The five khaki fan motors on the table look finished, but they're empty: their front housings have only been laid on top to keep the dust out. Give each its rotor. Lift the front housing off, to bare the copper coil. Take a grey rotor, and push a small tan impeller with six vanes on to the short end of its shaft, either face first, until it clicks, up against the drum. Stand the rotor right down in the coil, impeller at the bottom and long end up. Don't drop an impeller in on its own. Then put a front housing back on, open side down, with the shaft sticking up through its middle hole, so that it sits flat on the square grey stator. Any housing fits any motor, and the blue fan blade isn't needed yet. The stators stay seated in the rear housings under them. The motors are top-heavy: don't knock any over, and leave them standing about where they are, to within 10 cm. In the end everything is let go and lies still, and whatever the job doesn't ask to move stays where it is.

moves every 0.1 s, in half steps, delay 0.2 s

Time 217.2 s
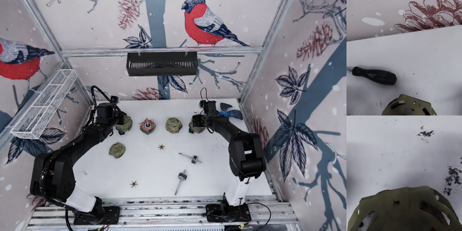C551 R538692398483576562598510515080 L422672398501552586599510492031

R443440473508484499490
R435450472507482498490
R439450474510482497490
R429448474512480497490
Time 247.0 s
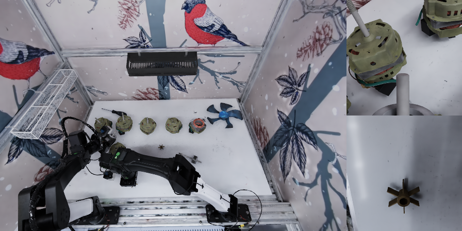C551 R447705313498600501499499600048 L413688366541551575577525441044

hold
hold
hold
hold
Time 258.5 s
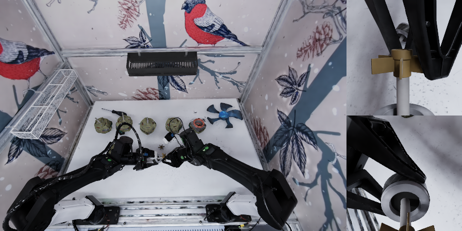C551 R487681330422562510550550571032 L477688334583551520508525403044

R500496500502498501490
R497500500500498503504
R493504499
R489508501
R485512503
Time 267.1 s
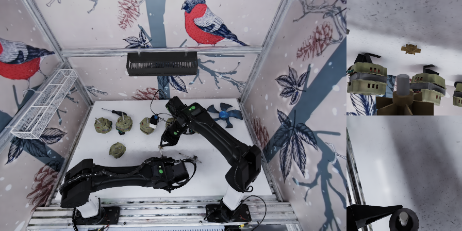C551 R485662341444582494530528591032 L485689334494566575403515479044

hold
hold
hold
hold
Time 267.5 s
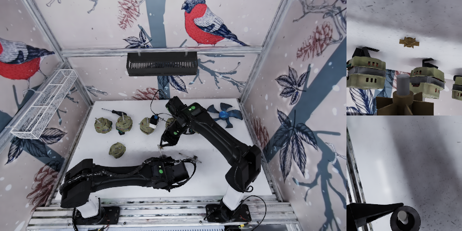C551 R485662341443582493530528591032 L484688335493564577403514479044

R492512497503498500500
R484522495506498499500
R479530494508498499500
R482524496508500499500
R487514507510502500500
R489506511512502501500
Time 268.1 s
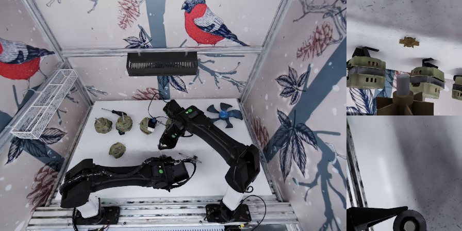C551 R483666339445583491528529592032 L484688335493564577403514479044

R490508510512502501500
R491512508508502499500
R492512507508504499500
R491512508507504501500
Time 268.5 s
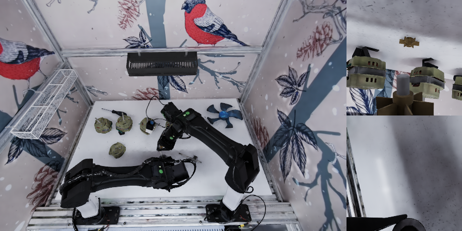C551 R481669339444583492528527592032 L484688335493564577403514479044

R494510508507504501500
R497504508507502501500
R498500509507502501500
R499498507506502499500
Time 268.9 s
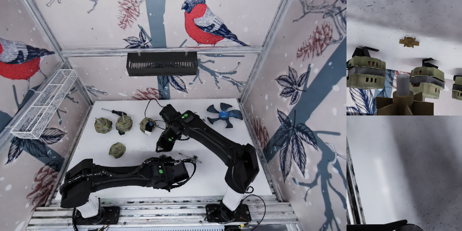C551 R479671339444583493528527592032 L484688335493564577403514479044

R501500506506502499500
R502500507506502499500
R501500506
R502498504
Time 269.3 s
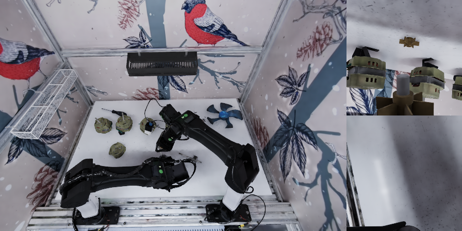C551 R479671339444583494528526592032 L484688335493564577403514479044

R502496501
R503496500
R501496498
R501494498
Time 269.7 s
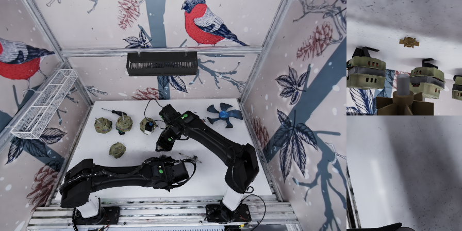C551 R479671340445583496529524593032 L484688335493564577403514479044

R501494498
hold
hold
hold
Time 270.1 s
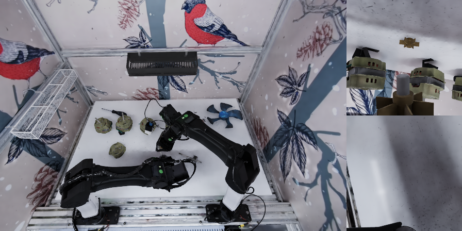C551 R479671340444583496529524593032 L484688335493564577403514479044

hold
hold
R500500500500500500468
R500502500500500500468
R500502500500500500489
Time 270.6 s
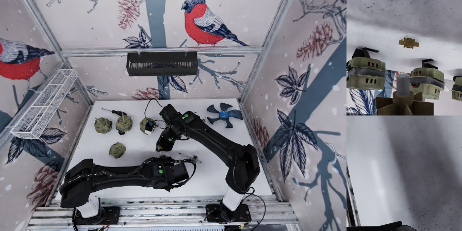C551 R479670340444583496529524593022 L484688334493564576403514479044

R500502500500500500494
R500502500500500500494
R500502500501500498494
L501500498500500500521
L500500500500500500521
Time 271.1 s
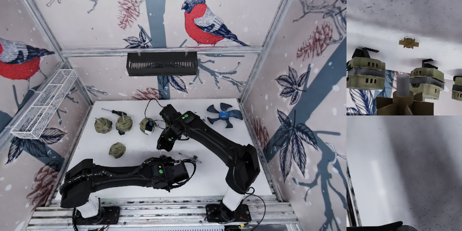C551 R479670340444583496529524592007 L484688334493564577403514479044

L500500500500500500519
R497494500
R494492501
R494492501
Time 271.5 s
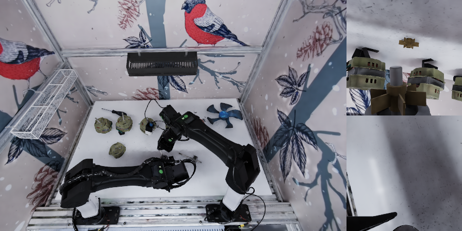C551 R480672340446584497530523592007 L484688334493564577403514479063

R494492501
R494492501
R498494506 L502486481
R502498514499502504494 L504472465
R515500527502508504494 L506458451
R526502538503514505494 L504450447
R546498552508524506494 L494464465
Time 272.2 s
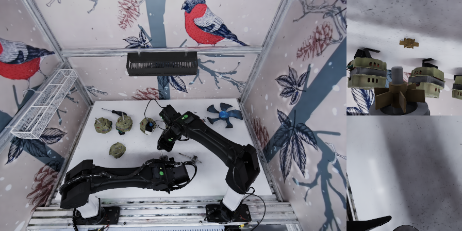C551 R480671340446584497530523592007 L485687331494564577403514480063

R562496557512532507494 L486478482499494502500
R552488544511528506494 L484490495499494502500
R555480546514532508494 L487490500
R560480553515536507494 L493490499
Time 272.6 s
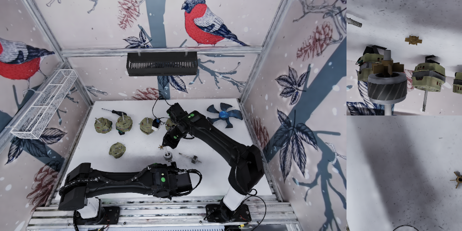C551 R487672346445583504540522589007 L487682325495564577403514481063

R558486549513534506494 L494490501
R566484555513538506494 L497490500
R568482559516540505494 L499492502
R563484555513538506494 L499494502
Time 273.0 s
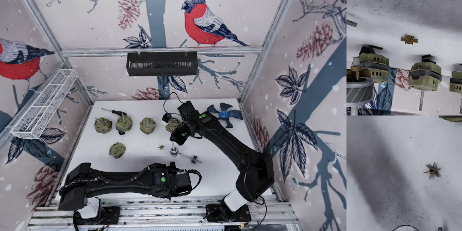C551 R496670352444581517552518583007 L486682325493564576403513480063

R567482558516540505494 L499496502
R570480560518542506494 L499496502
R563482555516538505494
R568478559518540506494
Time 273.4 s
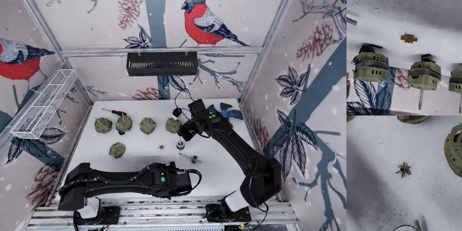C551 R506668359447579530566515574007 L486682325493564576403514480063

R571476561521542506494
R567480558518538506494
R571476561519540505494
R573472565521542506494
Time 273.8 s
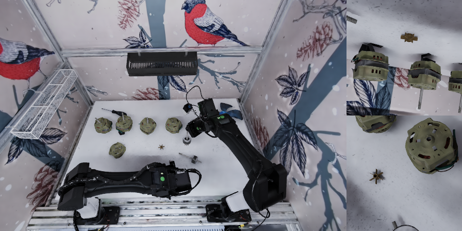C551 R517666365453577543578513561007 L486681325493564576403514479063

R568474559521538506494
R573472560522542505494
R571470559522540505494
R569470557522538505494
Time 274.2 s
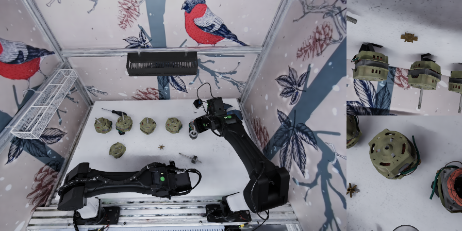C551 R527665372460574554587512547007 L486681325493564576403514479063

R552472547520530503494
R545474543520526503494
R540476539518524504494
R541476538518524504494
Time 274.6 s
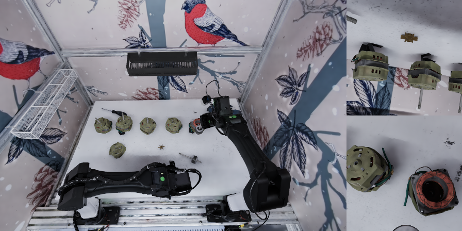C551 R535663377468571563593511534007 L486681325493564576403514479063

R541476538518524504494
R538476535517522501494
R531478532516518502494
R529480531516516502494
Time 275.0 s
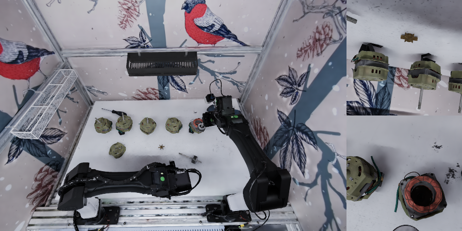C551 R539662380472569567595512528007 L486681325493564576403514479063

R529480531516516502494
R531480532516518500494
R529482531514516501494
R525484527514514501494
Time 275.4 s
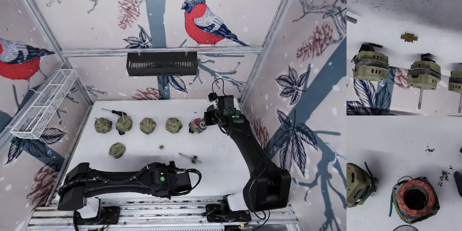C551 R541661381475568569596512524007 L486681325493564576403514479063

R522484527513512500494
R517486526513510500494
R517486524513510500494
R517486524513510500494
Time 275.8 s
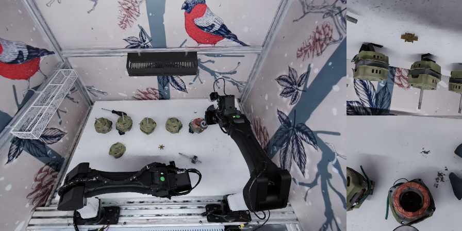C551 R543661382476567570597512522007 L486681325493564576403515479063

R516486525513510500494
R514486521513508500494
R509488517510506500494
R504494511506502499494
R501496506
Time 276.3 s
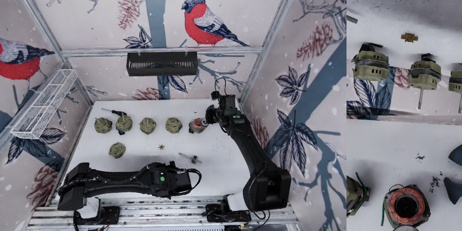C551 R544660384479565573598511519007 L486681325493564576403515479063

hold
hold
hold
hold
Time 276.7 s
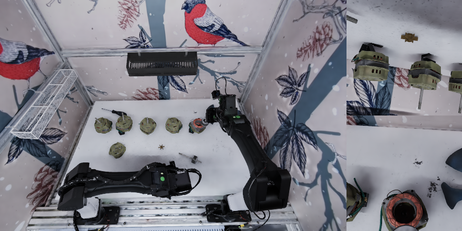C551 R545659385479563575598510518007 L486681325493564576403515479063

R493504522
R485506544
R485502544
R487492548
R485480544506498502494
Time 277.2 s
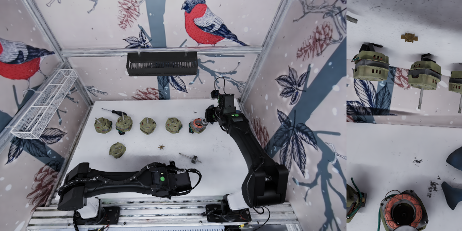C551 R545662388480565573598510518007 L486681325493564576403515479063

R482476545507498501494
R482480542506498502494
R482492526
R485498516
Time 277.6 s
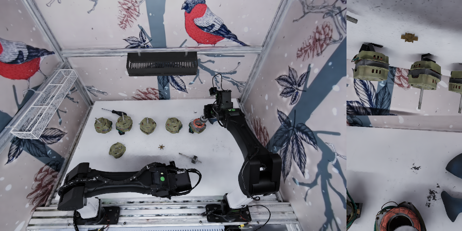C551 R544663395480565573598510517007 L486681325493564576403515479063

R487500510
R487502510
R487510507
R486520504
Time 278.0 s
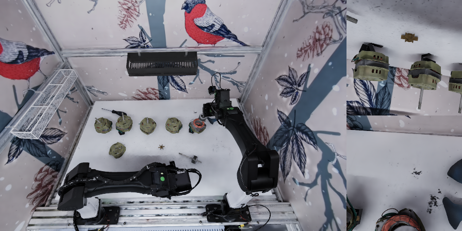C551 R544663397480564574598510517007 L486681325493564576403515479063

R487520500
R489516501
R489510501
R489506501
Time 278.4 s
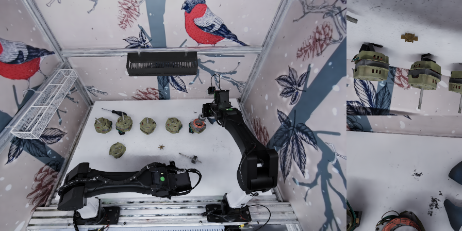C551 R543664398480564575598510518007 L486681325493564576403515479063

R490506500
R490508500
R491508498
R496506499
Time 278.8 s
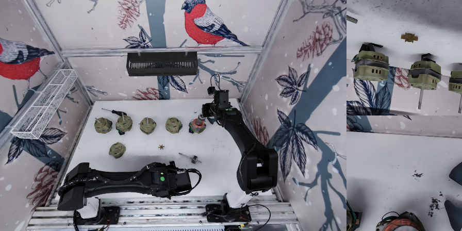C551 R543665398480563575598510518007 L486681325493564576403515479063

hold
hold
hold
hold
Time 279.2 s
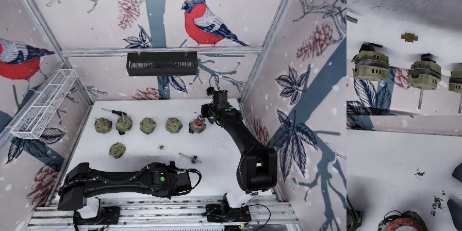C551 R542666398479564574598511518007 L486681325493564576403515479063

R500504500
R500508500
R499514502
R497518500
R499512502
R497512500
R498512503
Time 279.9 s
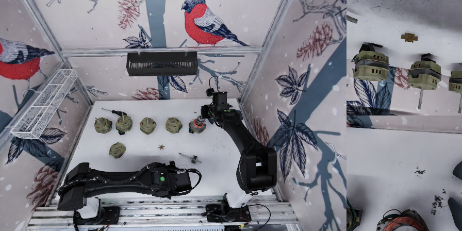C551 R542668398479564574598511518007 L486681325493564576403515479063

R498510503
R496510502
R496512502
R496510502
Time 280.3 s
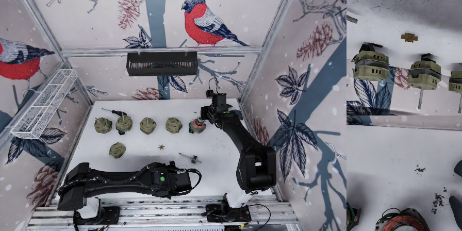C551 R542670398479564574598511518007 L486681325493564576403515479063

R497512500
R498512503
R499510502
R498510503
